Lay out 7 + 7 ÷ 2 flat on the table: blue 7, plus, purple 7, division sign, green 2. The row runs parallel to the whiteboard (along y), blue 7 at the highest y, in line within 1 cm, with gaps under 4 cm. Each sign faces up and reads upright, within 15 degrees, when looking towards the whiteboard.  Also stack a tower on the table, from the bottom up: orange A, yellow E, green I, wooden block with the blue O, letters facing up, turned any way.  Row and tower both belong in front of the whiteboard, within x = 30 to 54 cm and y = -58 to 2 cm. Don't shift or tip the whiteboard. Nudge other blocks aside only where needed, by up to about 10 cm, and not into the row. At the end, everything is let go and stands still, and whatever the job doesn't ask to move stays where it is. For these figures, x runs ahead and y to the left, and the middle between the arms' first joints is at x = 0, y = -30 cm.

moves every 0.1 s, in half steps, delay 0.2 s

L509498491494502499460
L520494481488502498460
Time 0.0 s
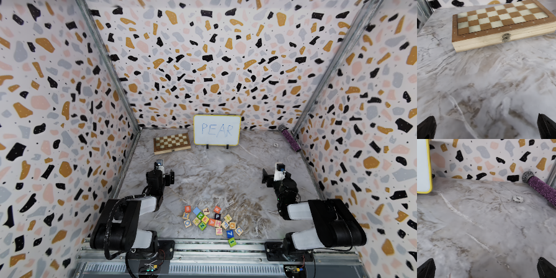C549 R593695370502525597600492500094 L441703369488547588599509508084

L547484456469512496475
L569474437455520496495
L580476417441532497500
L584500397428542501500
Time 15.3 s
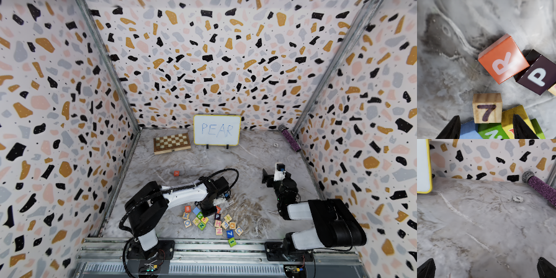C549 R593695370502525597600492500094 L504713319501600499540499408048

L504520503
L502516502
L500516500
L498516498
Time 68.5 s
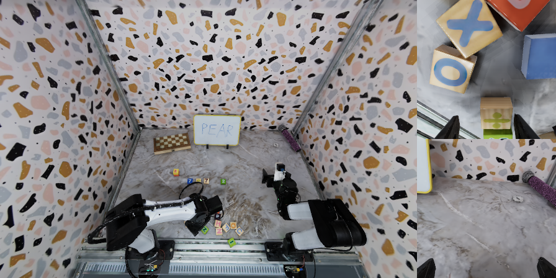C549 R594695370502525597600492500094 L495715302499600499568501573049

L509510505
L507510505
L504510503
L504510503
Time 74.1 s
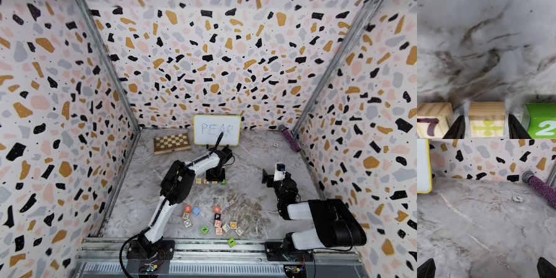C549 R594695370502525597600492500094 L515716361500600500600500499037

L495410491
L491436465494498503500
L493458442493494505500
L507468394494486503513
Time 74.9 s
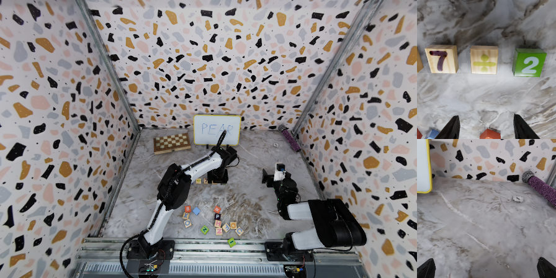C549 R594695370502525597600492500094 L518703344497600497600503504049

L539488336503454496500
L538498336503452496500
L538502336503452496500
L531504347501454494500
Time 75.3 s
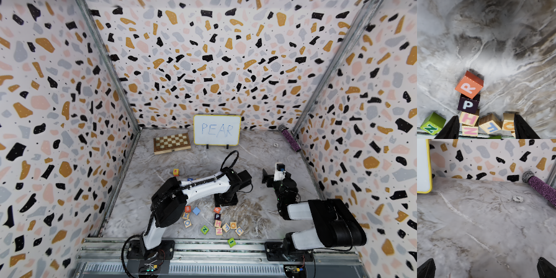C549 R594695370502525597600492500094 L526702316498600499599503516050

L529504361501454494500
L517500399501460494500
L509496430501466496500
L499512462500474498500
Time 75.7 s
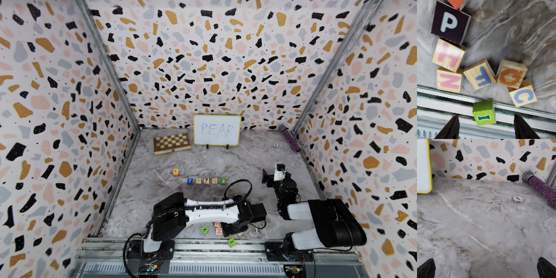C549 R594695370502525597600492500094 L533705292499600500596501530050

L493532477500482500500
L488538483500488500500
L488536485500492502500
L493522489
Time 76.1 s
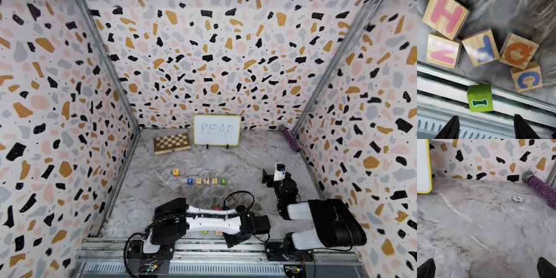C549 R594695370502525597600492500094 L533708288500600500592500539050

L495512489
L489512491
L485512492
L483512492499498506500
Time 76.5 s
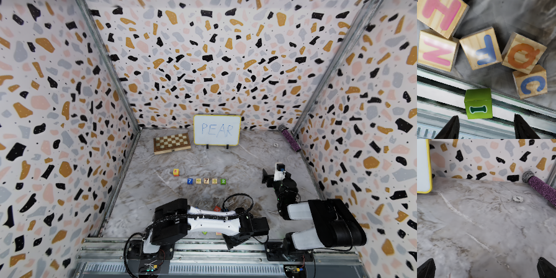C549 R594695370502525597600492500094 L534709288503600500592498540050

L483512490499498506500
L485508492
L491504493
L494500497
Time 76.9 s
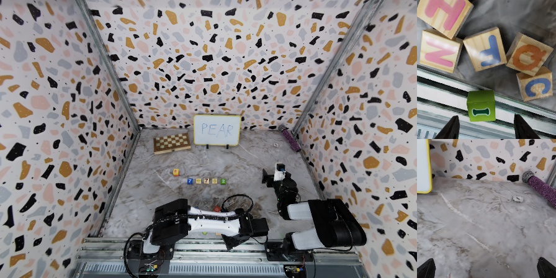C549 R594695370502525597600492500094 L533710287501600500591499541050

L496500499
hold
hold
hold
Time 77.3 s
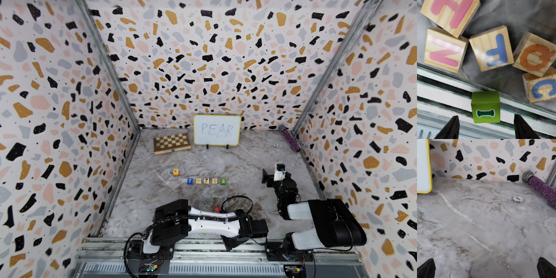C549 R594695370502525597600492500094 L533711287500600500591500541050

L499504496500496500500
L501512490500492500500
L501522492500494500500
L503528494
L508526499
L512522502
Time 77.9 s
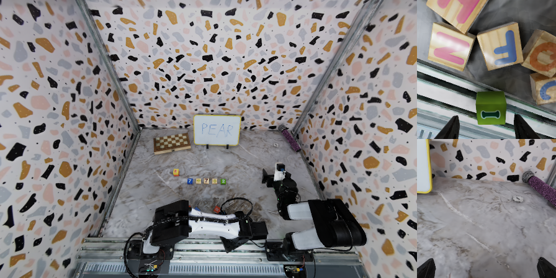C549 R594695370502525597600492500094 L532713285499600500590501543050

L514514502
L512508500
L510506501
L508504501
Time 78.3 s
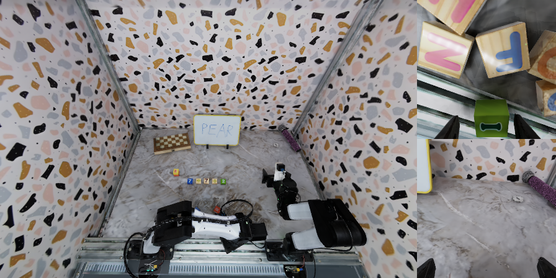C549 R594695370502525597600492500094 L532715285499600500590501544050

L506504501
L506504501
L506504501
L504502501
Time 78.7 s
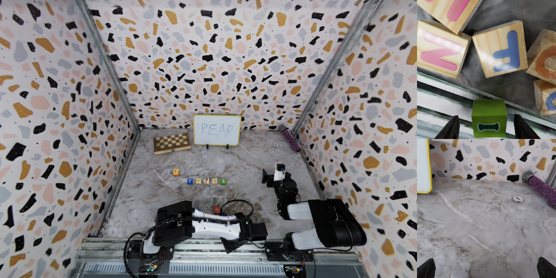C549 R594695370502525597600492500094 L533715285500600500590500544050

hold
hold
hold
L500498500500500500469
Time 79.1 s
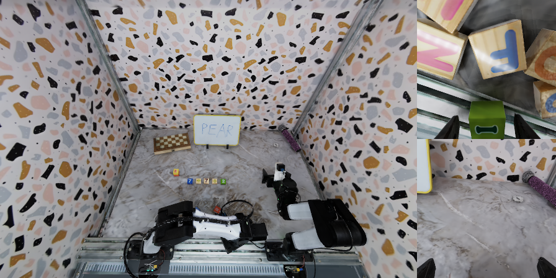C549 R594695370502525597600492500094 L533716285500600500590500544050

L500498500500500500469
L500498500500500500484
L500498500500500500492
L502498500500500500492
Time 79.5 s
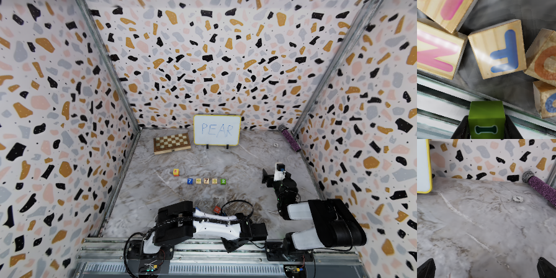C549 R594695370502525597600492500094 L533716285500600500590500544028

L502498500500500500492
L500466500
L500432500
L502414500
L498408500
L477426513
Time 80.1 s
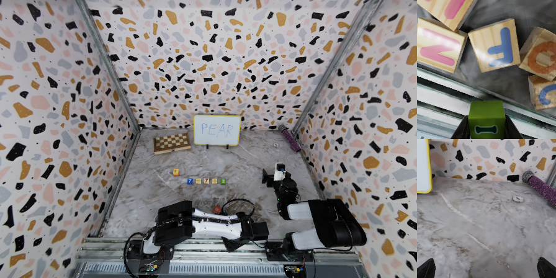C549 R594695370502525597600492500094 L534711286500600500590500544028

L463444525500504502490
L433454559500510502490
L409458592500516500490
L386460617500522500490
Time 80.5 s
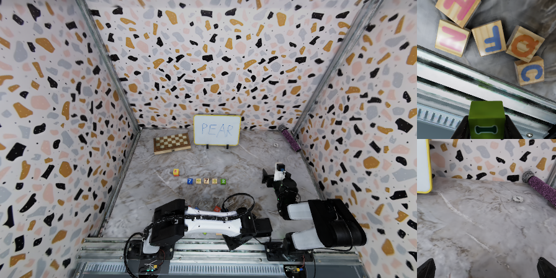C549 R594695370502525597600492500094 L530702291500600500590500543028

L382458622500528500490
L388464619500534500490
L388470615500538500490
L387476613500540500490
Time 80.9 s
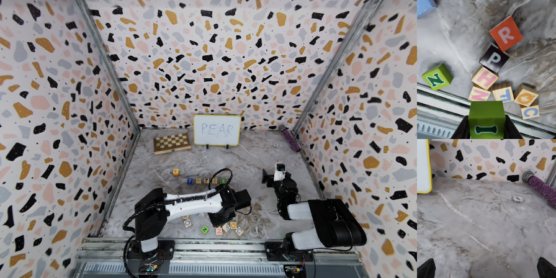C549 R594695370502525597600492500094 L515697310500600500591500541028

L387476611500540500490
L389480609500542500490
L391482609500542498490
L394482614502544498490
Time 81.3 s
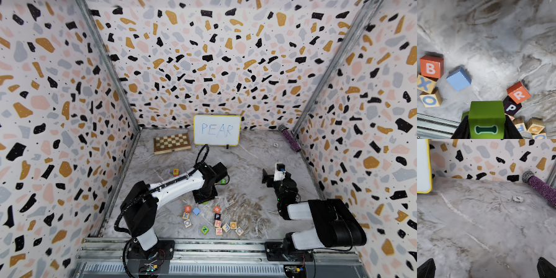C549 R594695370502525597600492500094 L496695330499600499595501532028

L400484620502544498490
L403494623502544498490
L401500622500542500490
L405500611502540500490
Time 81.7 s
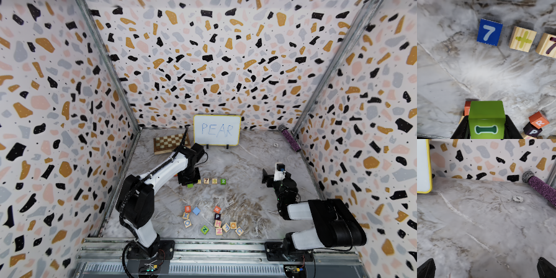C549 R594695370502525597600492500094 L478694350500600499598500520028

L414498604502538500490
L437496575502534500490
L456496552502528500490
L475512525500520500490
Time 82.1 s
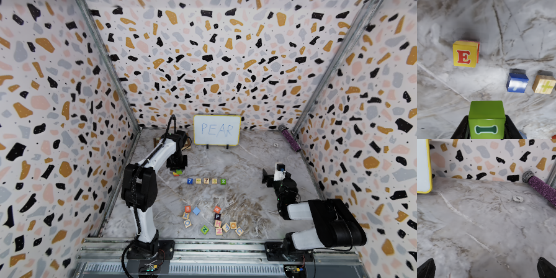C549 R594695370502525597600492500094 L464695368501600499600499509028

L484526516500514500490
L488532514502510500490
L490534515502506500490
L492524513
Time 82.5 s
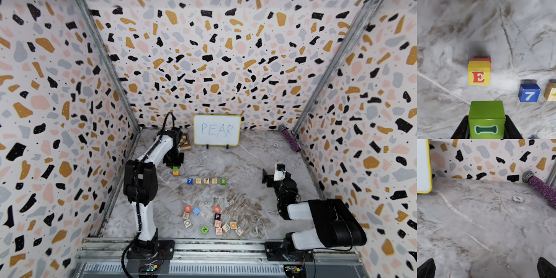C549 R594695370502525597600492500094 L461697370500600498600500501028

L493516511
L495510507
L495506507
L495506505
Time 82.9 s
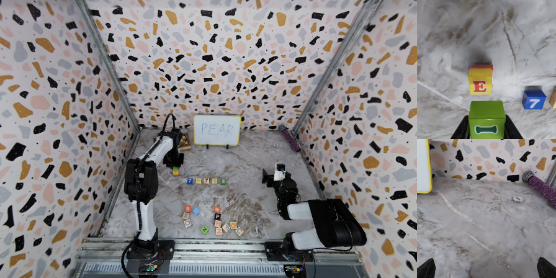C549 R594695370502525597600492500094 L460700371500600498600500500028

L495504505
L494504503
L496502502
hold
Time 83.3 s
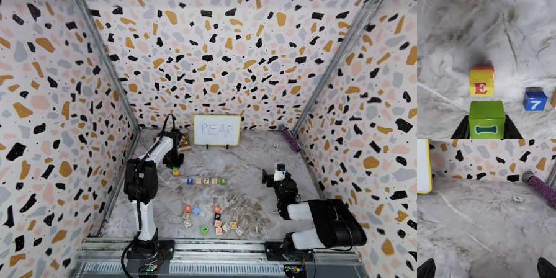C549 R594695370502525597600492500094 L460700372501600499600499500028

hold
hold
hold
hold
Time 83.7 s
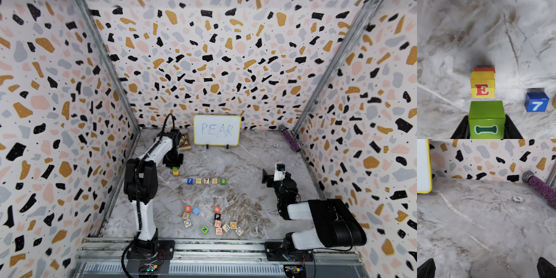C549 R594695370502525597600492500094 L459700372501600499600499499028

L495512505
L491524509
L491534509
L495540507
L499534506
L501526506
L501514508
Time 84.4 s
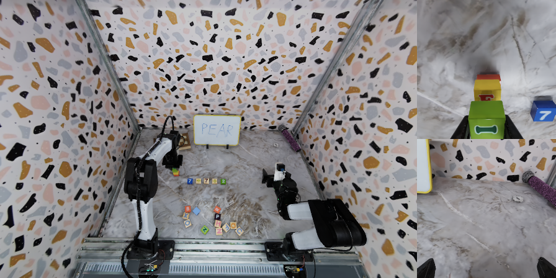C549 R594695370502525597600492500094 L458706372501600498600499500028

L501508506
L501504504
L500504502
L500504502
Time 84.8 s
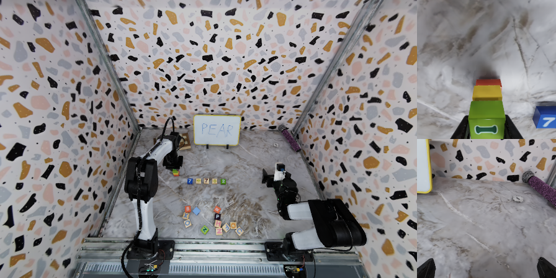C549 R594695370502525597600492500094 L458707373501600499600499500028

L500504500
L500504500
hold
hold
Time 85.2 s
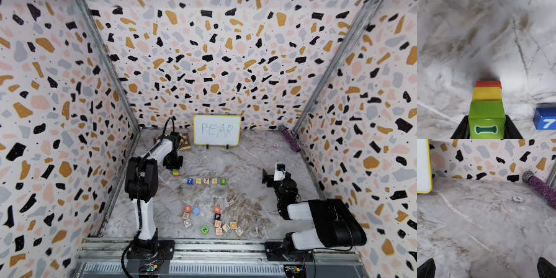C549 R594695370502525597600492500094 L458707373501600499600499500028

hold
L500500500500500500514
L500498500500500500509
L500466500500500500505
L500432500
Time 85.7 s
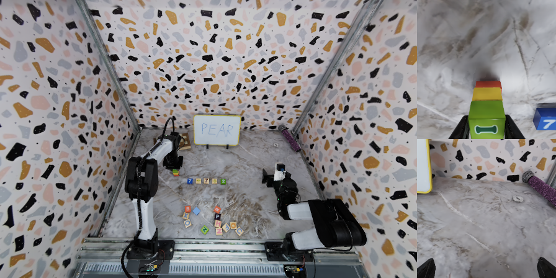C549 R594695370502525597600492500094 L458707373501600499600499500039

L501412504
L500406502
L505436473498498500500
L508460451496494501500
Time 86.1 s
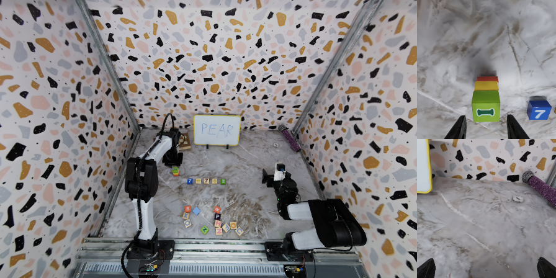C549 R594695370502525597600492500094 L459698375501600501600499500036

L524480406496486501514
L536482374502478500514
L552484354506472499508
L557486360512466498500
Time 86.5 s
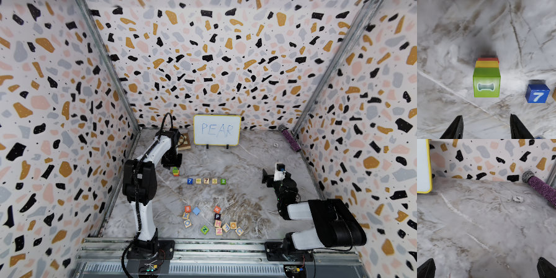C549 R594695370502525597600492500094 L460698362500600494600501503050

L555498366514460498500
L553510366512458496500
L553520364512456496500
L553524366512454496500
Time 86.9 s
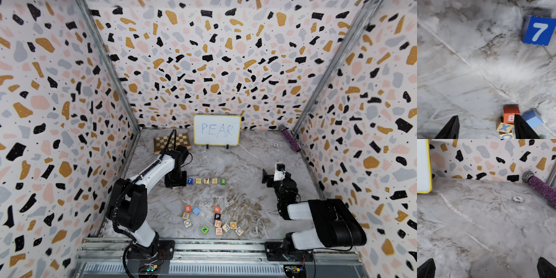C549 R594695370502525597600492500094 L470700333498600495599502516050

L551526375509454495500
L546526385507454495500
L534518419507458495500
L527512444505462493500
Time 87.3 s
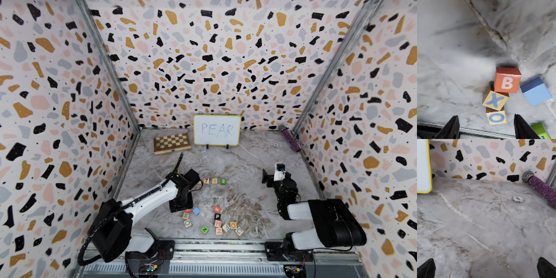C549 R594695370502525597600492500094 L477706311498600497596503527050

L519510473505470493500
L512512486503478494500
L509516491503486496500
L507518493503492496500
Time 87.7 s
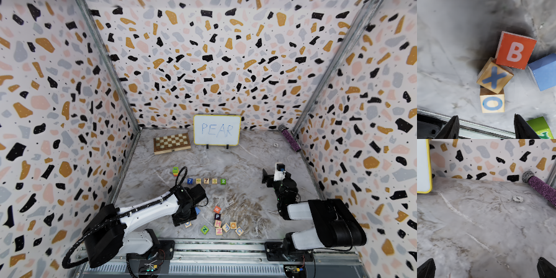C549 R594695370502525597600492500094 L479709306499600499592502539050

L505512495501494496500
L504504498502496498500
L504498499
L502498498
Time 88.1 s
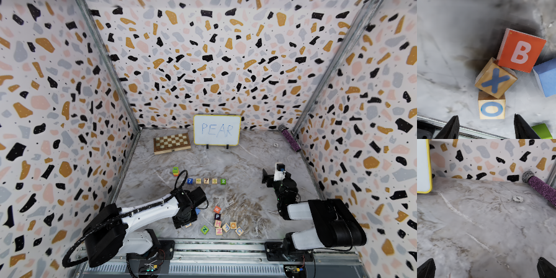C549 R594695370502525597600492500094 L480711306500600500592501540050

L501496496
L501496496
L499496496
L500496498
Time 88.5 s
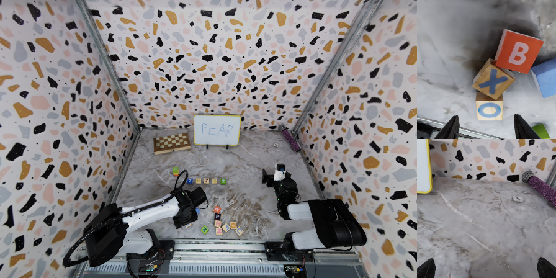C549 R594695370502525597600492500094 L480711306500600500591500541050

L498496498
hold
hold
hold
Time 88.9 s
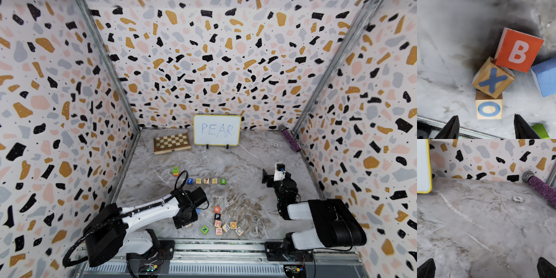C549 R594695370502525597600492500094 L480711306500600500591500541050

hold
hold
hold
hold
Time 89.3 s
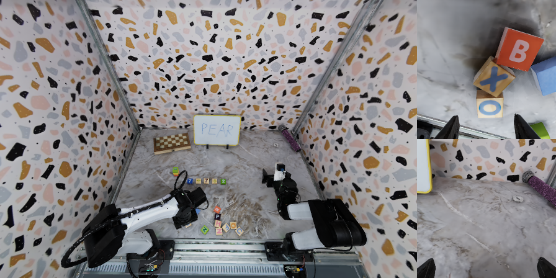C549 R594695370502525597600492500094 L480711306500600500591500541050

L503508496
L507514491500498498500
L507528493
L506538499
L509536505
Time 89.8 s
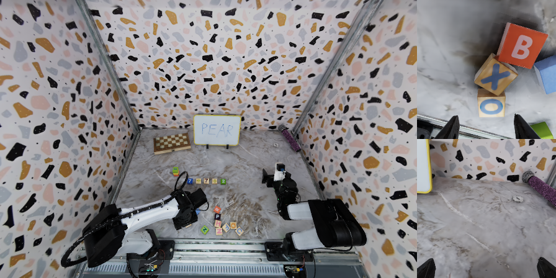C549 R594695370502525597600492500094 L480712304499600500591501541050

L513530506
L515518508
L513512506
L509510505
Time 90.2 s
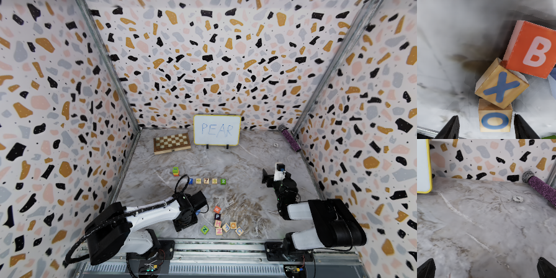C549 R594695370502525597600492500094 L480716304500600500591500542050

L504508501
L502508500
L502508500
L502508500
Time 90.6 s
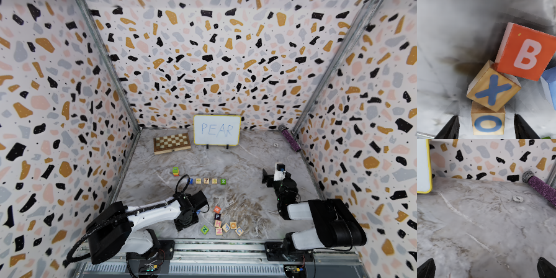C549 R594695370502525597600492500094 L481716305501600500591499542050

L502504500
hold
hold
hold
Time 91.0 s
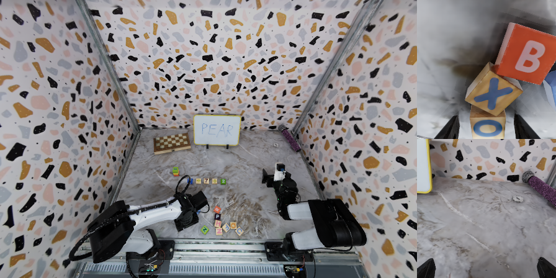C549 R594695370502525597600492500094 L481717305501600500591499542050

hold
L500500500500500500469
L500500500500500500469
L500500500500500500484
L500500500500500500492
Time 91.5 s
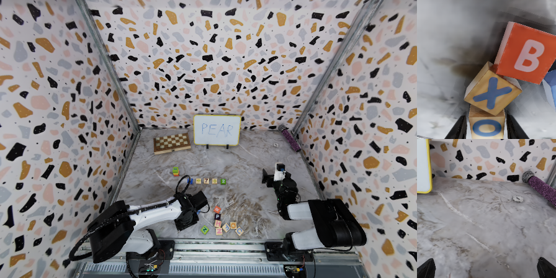C549 R594695370502525597600492500094 L481717305501600500591499542028

L500500500500500502492
L500500500500500502492
L500476500
L500452500
L500434502
L502424504
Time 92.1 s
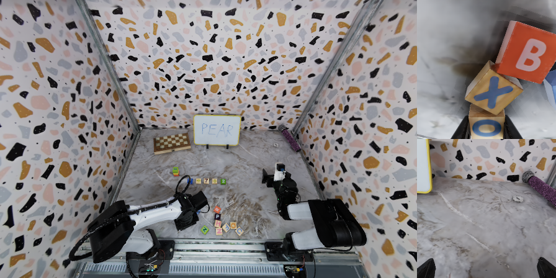C549 R594695370502525597600492500094 L481716304499600499591501542028

L492438515500504500490
L481456527498506502490
L466460569498516502490
L459456606500526502490
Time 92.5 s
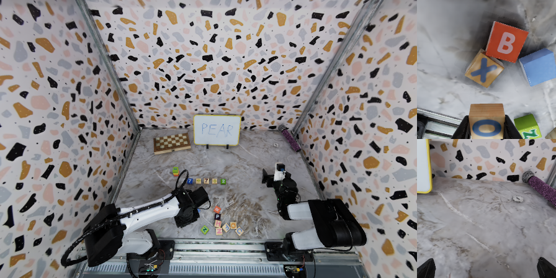C549 R594695370502525597600492500094 L482707307501600500591499543028

L457452635500536500490
L456452643500546500490
L454458643500552502490
L452462643500554502490
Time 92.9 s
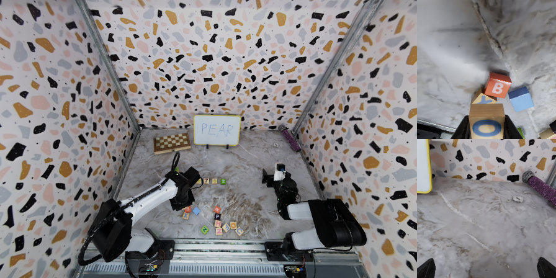C549 R594695370502525597600492500094 L474701327501600500592499539028

L452468641500554502490
L450470644500552502490
L452476633500548502490
L455480621500544502490
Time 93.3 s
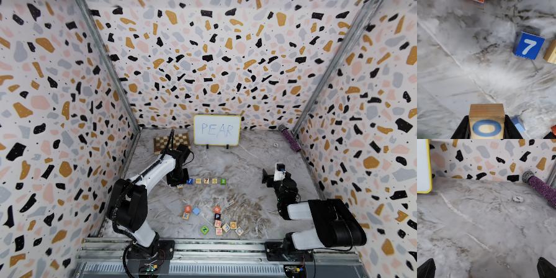C549 R594695370502525597600492500094 L467697352501600500598499521028

L465484585498536502490
L473488556498528502490
L479494529498520502490
L482498520498514502490
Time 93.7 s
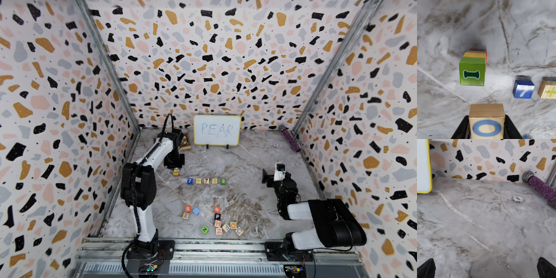C549 R594695370502525597600492500094 L462695369502600500600498505028

L484506518500510502490
L485512522500506502490
L488510518
L490504517
